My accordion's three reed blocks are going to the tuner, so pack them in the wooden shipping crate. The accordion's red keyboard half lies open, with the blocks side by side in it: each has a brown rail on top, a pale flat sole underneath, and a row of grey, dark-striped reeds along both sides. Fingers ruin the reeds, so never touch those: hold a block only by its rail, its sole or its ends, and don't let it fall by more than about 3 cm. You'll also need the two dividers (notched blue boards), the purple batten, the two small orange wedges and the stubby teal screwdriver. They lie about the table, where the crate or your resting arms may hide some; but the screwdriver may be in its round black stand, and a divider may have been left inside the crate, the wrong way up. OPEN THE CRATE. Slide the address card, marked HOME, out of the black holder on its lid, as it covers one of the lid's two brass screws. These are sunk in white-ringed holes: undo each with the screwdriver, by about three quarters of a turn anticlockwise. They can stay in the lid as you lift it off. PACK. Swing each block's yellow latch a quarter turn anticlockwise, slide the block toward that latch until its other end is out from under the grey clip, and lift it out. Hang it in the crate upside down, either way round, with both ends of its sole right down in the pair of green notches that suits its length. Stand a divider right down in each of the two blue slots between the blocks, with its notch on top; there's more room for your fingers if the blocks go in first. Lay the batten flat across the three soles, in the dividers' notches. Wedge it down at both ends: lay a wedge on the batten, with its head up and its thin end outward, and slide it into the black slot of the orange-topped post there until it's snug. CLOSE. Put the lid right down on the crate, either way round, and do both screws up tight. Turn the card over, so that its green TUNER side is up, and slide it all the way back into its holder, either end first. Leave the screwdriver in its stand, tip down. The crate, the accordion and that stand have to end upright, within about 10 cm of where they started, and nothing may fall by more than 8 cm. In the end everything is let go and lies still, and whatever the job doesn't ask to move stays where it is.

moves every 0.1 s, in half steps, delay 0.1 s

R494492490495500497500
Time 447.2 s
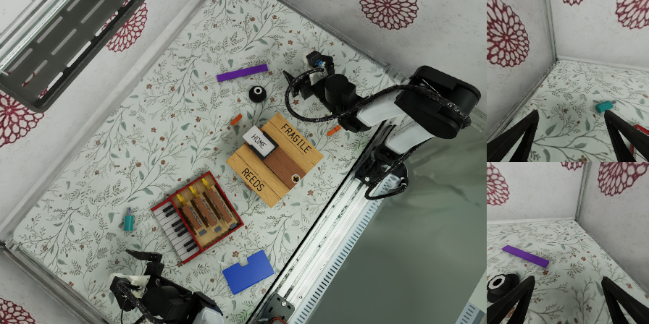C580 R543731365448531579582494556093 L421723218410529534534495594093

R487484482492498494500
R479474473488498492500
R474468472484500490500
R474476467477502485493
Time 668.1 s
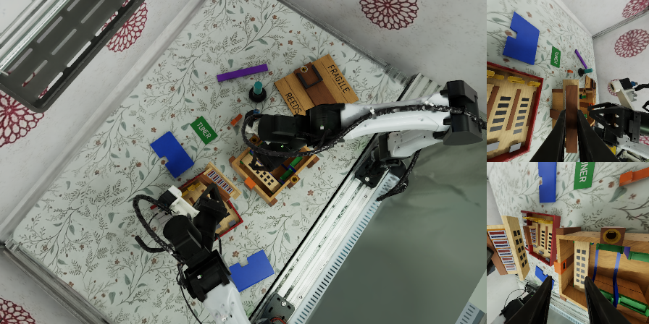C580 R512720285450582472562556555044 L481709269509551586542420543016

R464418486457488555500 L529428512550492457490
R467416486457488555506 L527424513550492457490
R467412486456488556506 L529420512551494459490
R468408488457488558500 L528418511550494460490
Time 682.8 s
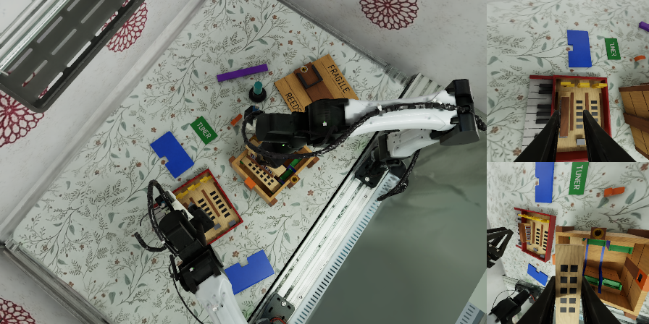C580 R516714288463592485566538565032 L461725256472578555580488558034

R542508522545508464490 L511542467470504502500
R537518521539508469490 L515536471473504497500
R533524520533510477490 L520536475476504494500
R527526519525510484490 L523536475478504493500
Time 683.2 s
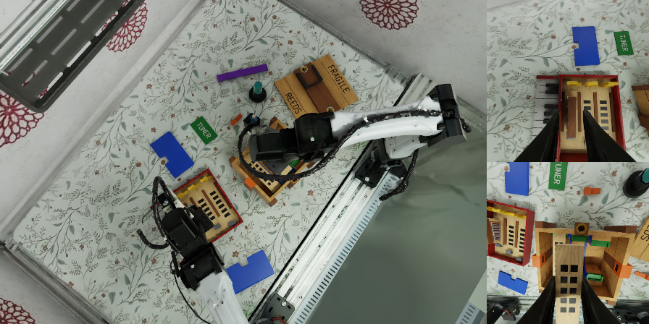C580 R521717289479598503569513571032 L460726255467579551581496558034

R519522513516508491490 L525536476479504491500
R515524508510506494490 L523532475481504490500
R511522507507506496490 L517526477484502490500
R504518502504506499490 L513516481489502493500
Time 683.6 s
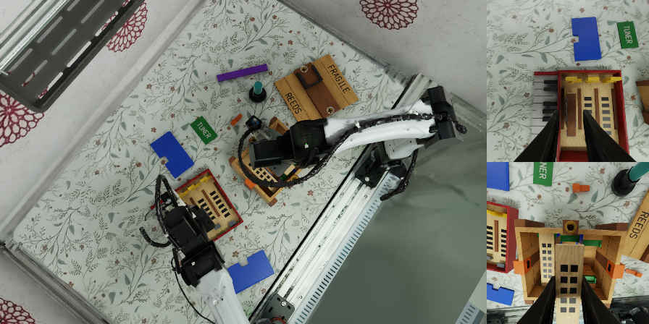C580 R523721291484598511571504570032 L461729254469582547582498557034

R500516500504506502490 L509508489492500497500
R500510500 L505504493
R500512500
R502512499
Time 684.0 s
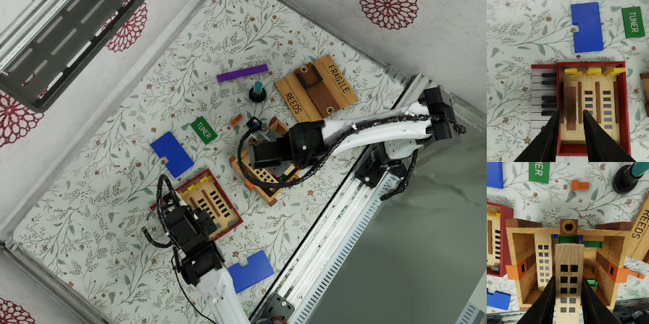C580 R523724292485598511571503570032 L463731252471585544582499557034

R502510499
R502504499
hold
hold
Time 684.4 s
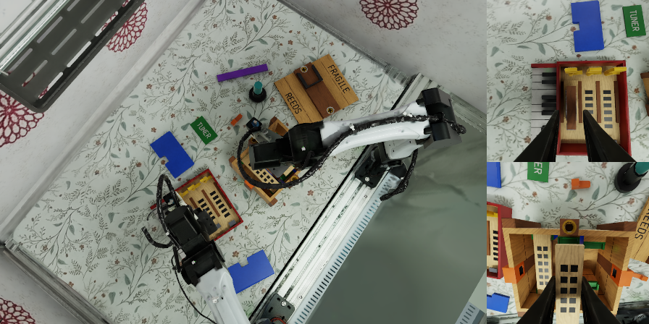C580 R523726292484598511572503570032 L463731252471585543582499557034

hold
hold
R504500499
R504500502
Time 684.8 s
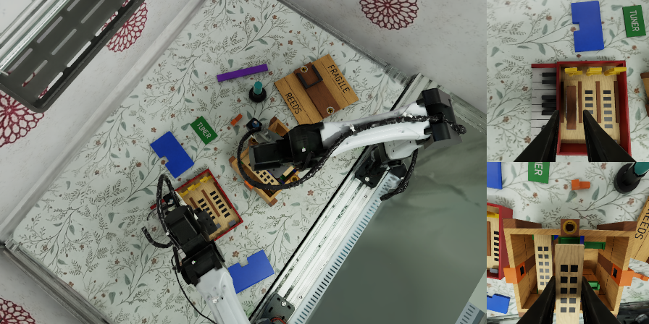C580 R523725291484598512572503569032 L463731252471585543582499557034

R504500502
R504500502
hold
hold
